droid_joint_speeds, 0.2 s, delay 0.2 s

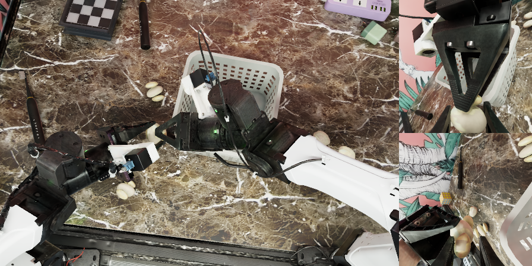R joints 47 87 51 3 -27 54, 240 59 165, 19 85 -50, 20 -53 -82, 29. L joints -28 56 16 23 24 44, 237 86 160, 54 -79 -28, -76 -32 -56, 37. Camera -10 -7 883, 33 0 -94, -1 -100 -1

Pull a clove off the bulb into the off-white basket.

[0.00, 0.00, 0.01, -0.01, 0.00, 0.00, 0.71, 0.00, 0.01, 0.00, 0.00, 0.00, 0.00, 1.00]
